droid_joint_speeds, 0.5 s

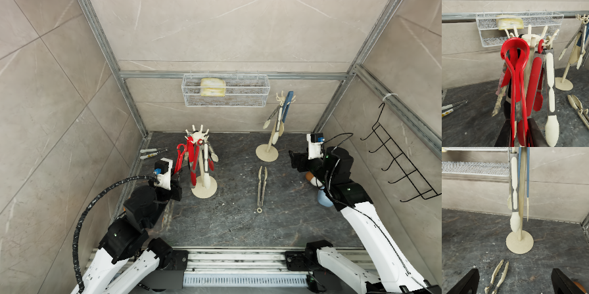R joints 10 55 58 -23 0 -1, 333 -246 329, 92 17 -35, 18 -98 0, 74. L joints -34 28 49 -32 -17 -3, 217 221 356, 95 -28 -17, -28 -96 0, 16. Camera -114 72 885, 64 0 -77, 1 -100 1

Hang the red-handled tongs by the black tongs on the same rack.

[0.00, 0.00, 0.00, 0.00, 0.00, 0.00, 0.21, -0.10, 0.01, -0.08, 0.12, 0.01, 0.04, 1.00]
